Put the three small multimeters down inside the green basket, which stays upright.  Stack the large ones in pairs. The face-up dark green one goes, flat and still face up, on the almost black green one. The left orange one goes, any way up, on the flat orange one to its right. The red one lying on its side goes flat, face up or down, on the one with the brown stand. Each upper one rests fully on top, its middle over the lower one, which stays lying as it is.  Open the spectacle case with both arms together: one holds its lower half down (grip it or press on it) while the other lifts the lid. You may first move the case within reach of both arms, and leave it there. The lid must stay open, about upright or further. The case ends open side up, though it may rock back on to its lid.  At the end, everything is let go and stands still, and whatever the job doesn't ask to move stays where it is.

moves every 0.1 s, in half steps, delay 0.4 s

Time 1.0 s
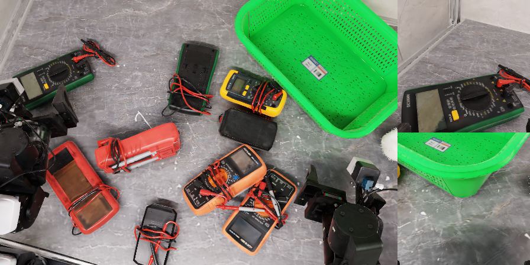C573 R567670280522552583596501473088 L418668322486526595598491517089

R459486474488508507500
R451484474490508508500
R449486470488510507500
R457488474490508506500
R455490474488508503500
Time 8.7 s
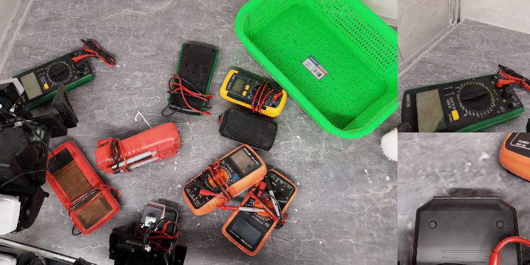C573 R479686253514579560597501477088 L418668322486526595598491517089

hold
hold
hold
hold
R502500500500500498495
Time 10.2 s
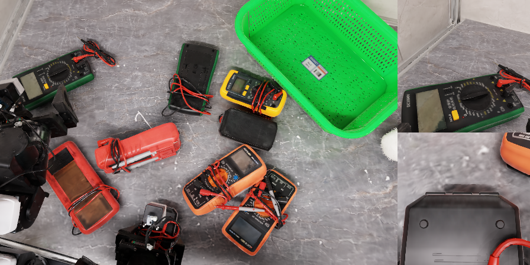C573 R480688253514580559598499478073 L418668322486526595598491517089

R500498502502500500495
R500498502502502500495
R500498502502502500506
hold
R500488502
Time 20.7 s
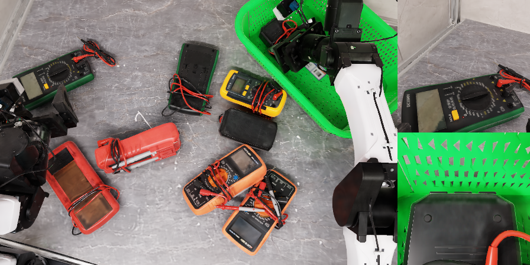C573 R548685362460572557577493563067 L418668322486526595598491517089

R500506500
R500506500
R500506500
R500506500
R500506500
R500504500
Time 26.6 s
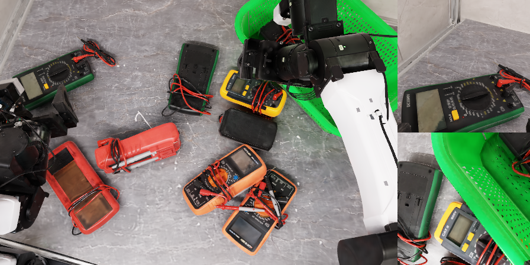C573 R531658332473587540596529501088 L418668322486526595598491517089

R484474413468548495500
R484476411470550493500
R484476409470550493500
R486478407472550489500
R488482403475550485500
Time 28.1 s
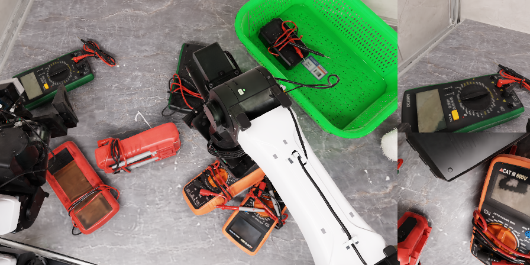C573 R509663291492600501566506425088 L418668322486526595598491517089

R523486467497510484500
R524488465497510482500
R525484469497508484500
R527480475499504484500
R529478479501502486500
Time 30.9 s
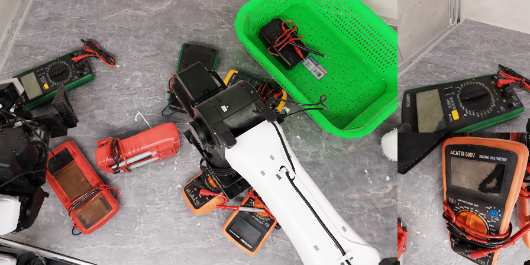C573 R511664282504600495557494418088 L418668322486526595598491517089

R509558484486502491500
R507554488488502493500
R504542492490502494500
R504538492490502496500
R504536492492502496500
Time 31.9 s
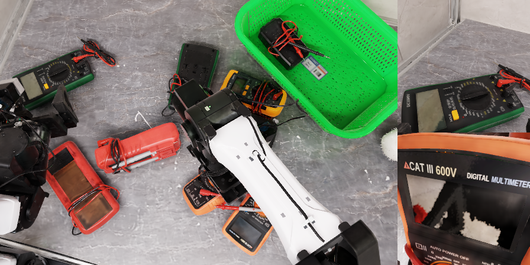C573 R513679278512598482556479420088 L418668322486526595598491517089

R504526490492502496500
R504522490492502496500
R504522492492502496500
R504522492492502496500
R504518492494502498500
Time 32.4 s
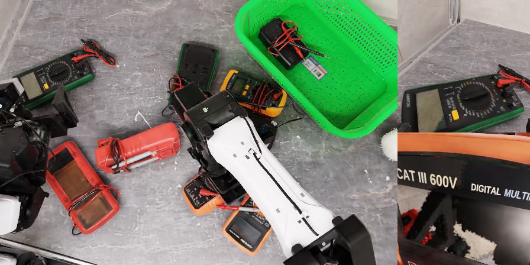C573 R513682278513597481555477420088 L418668322486526595598491517089

R502510494
R500502496
hold
hold
R500498500500500500494
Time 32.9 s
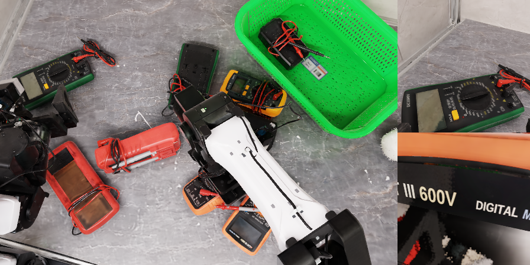C573 R514684277515596478555474421088 L418668322486526595598491517089

R500498500500500500494
R500498500500500500489
R500498500500500500489
R500498500500500500489
R500498500500500500494
R500498500500500500494
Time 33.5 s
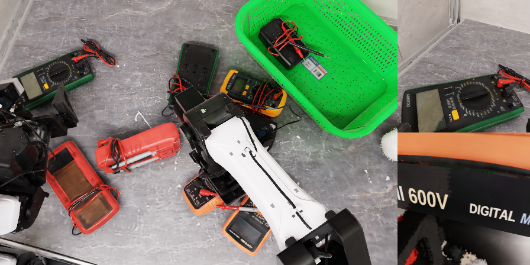C573 R514685277515596477555473421082 L418668322486526595598491517089

R500498502500500500494
R500498500500500500504
R500490500
R500480502
R500462502504500502500
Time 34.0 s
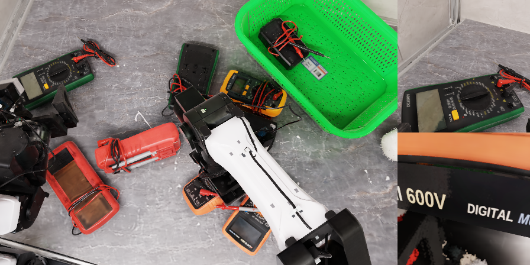C573 R514685277515596477555473421081 L418668322486526595598491517089

R500444502508500504500
R502424498510500506500
R502404498512500509500
R500406500514500509500
R500414502514500507500
R502432500510500504500
R504448498508500504500
R504452498506500502500
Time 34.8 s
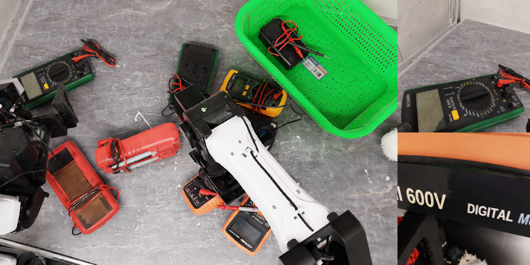C573 R514683277514596478555473421081 L418668322486526595598491517089

R504454498508500504500
R502456498506500502500
R502466500506500502500
R502482502
hold
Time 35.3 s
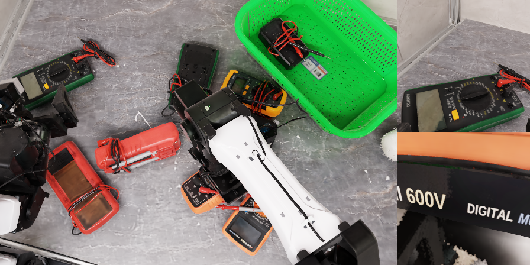C573 R513677277512597480555477420081 L418668322486526595598491517089

R500508502
R500508504
R500508504
R500508504
R500508504
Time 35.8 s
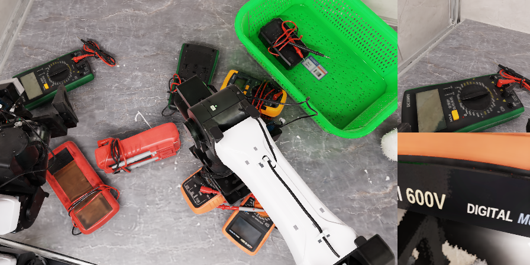C573 R514671277511598483555480419081 L418668322486526595598491517089

R500508504
R500508502
R500508502
R500508502
R519506489510492508500
R535504476517482517500
R550496462525474525500
R547470474537470534500
R540464490544468542500
R532474493542466542500
R514486501531472533500
R506494504527474529500
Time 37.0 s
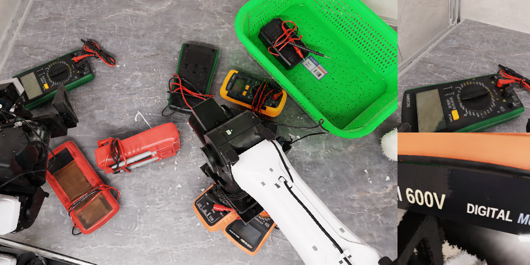C573 R521675269509599486561483423081 L418668322486526595598491517089

R500496506527474527500
R504496498525476527500
R502490502523480525500
R491494512519484521500
R485502517515488517500
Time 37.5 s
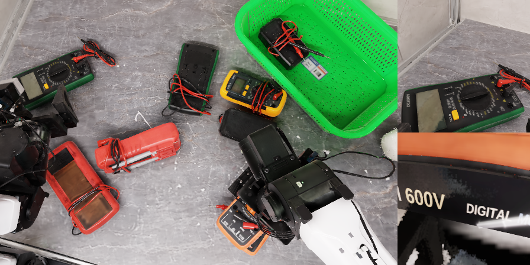C573 R529671264495600502572505430081 L418668322486526595598491517089

R483508515513490515500
R485512513511494515500
R487512511511494513500
R487510513511496513500
R485502515511496513500
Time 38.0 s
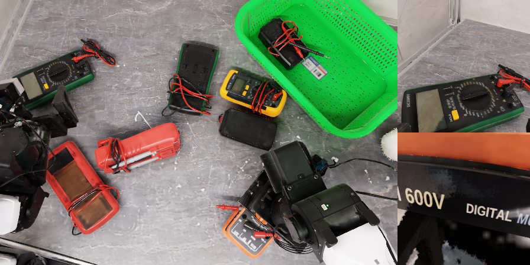C573 R533673262489599508577514437081 L418668322486526595598491517089

R485500515511496513500
R485500515509496512500
R485500515509496512500
R485500515509496512500
R485500515509496512500
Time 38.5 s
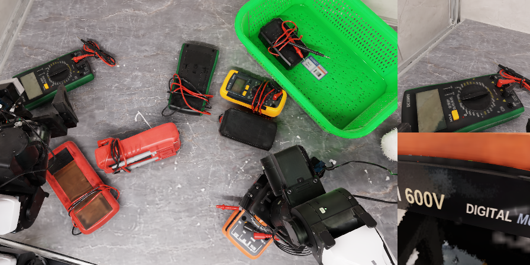C573 R533675261488599508577515438081 L418668322486526595598491517089

R485500515510496510500
R485500515508496508500
R485500515508496508500
R487500515506498506500
R491500512
R498500504
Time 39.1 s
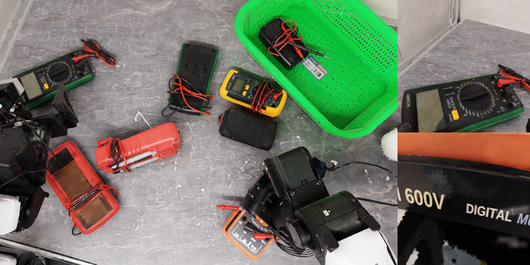C573 R533675261486598510577517439081 L418668322486526595598491517089

R504502494
R506502490494500496500
R508500492496502496500
R506500492
R504498496
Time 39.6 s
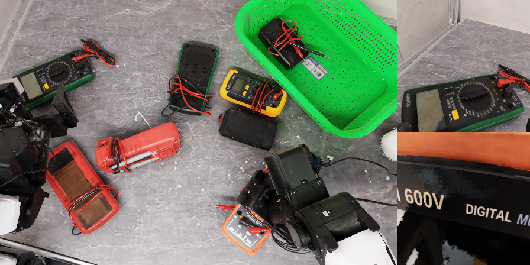C573 R530675265480597514577524441081 L418668322486526595598491517089

R504498496
R504498498
R504498498
hold
R502498498498500498514
R502498498498500498508
R502498500500500500506
R502504498
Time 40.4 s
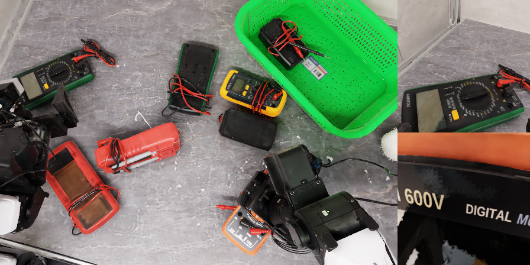C573 R531675264481597513577523441081 L418668322486526595598491517089

R502506496
R502506496
R502506496
R502506496
R504490494
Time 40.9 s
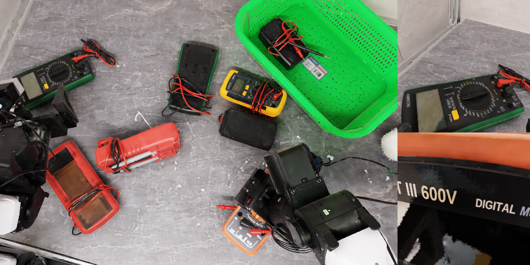C573 R531674264481597513577523441088 L418668322486526595598491517089

R506474492
R510456492
R510440494
R512426499
R514422495
R512444493
R508468490
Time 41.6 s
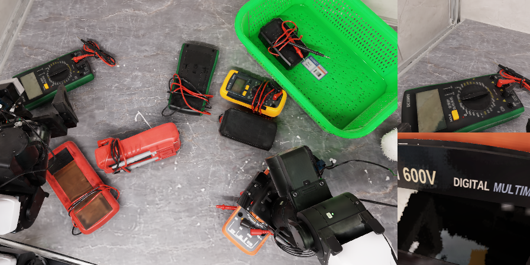C573 R532672262482598512577522440088 L418668322486526595598491517089

R504486492
R502492498
R500490502
R500490504
R500490506
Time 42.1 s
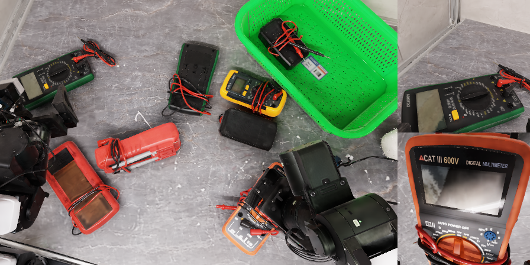C573 R533663262481597513577523440088 L418668322486526595598491517089

R500492506
R498494504
hold
hold
hold
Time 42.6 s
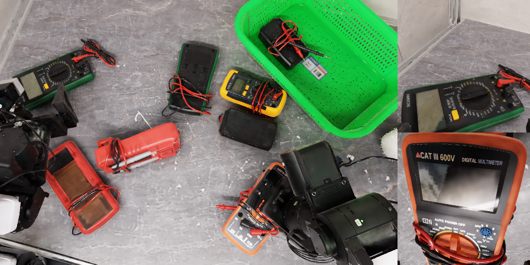C573 R534662261482598512577522440088 L418668322486526595598491517089

hold
R498496506504484498500
R498490510508470496500
R497484516510456494500
R499484518512450495500
R501488518510446492500
R501494516510444492500
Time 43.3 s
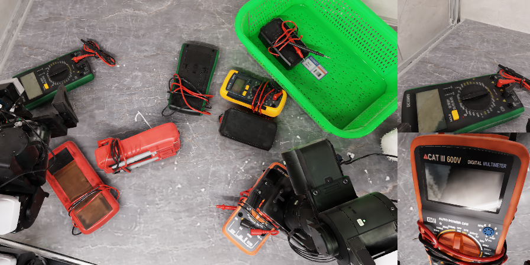C573 R533661262481597514579523444088 L418668322486526595598491517089

R499496516508444492500
R497496516508444492500
R495496518510442492500
R493498518510442492500
R493502522510442492500
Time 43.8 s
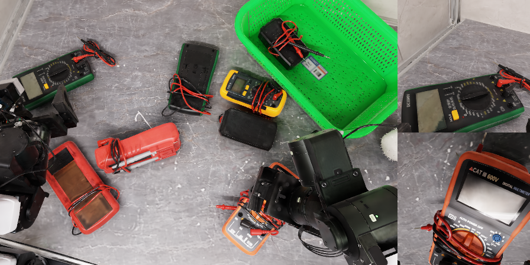C573 R534656266480597517593524471088 L418668322486526595598491517089

R491502526510442494500
R491506530510442494500
R489508532510442494500
R487512533512442493500
R486512537512444495500
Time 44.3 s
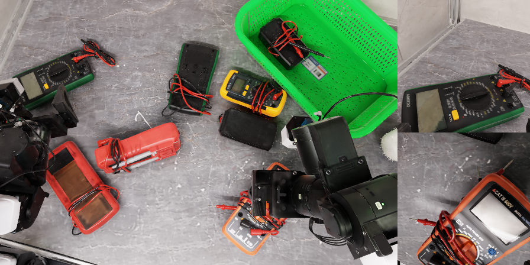C573 R534653270479596518598520506088 L418668322486526595598491517089

R484516541512444495500
R484516547514444495500
R480520551516442495500
R480524553516442497500
R477526557516442497500
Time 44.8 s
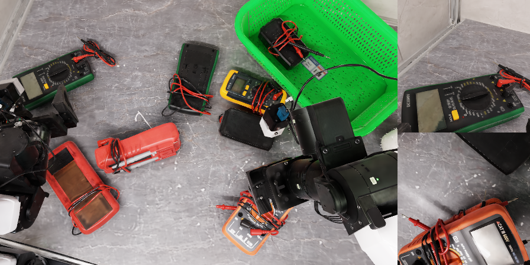C573 R533653275478596518592514536088 L418668322486526595598491517089

R477528561516444497500
R475528563518444497500
R473530561518444497500
R475530557516446497500
R478528551514452497500
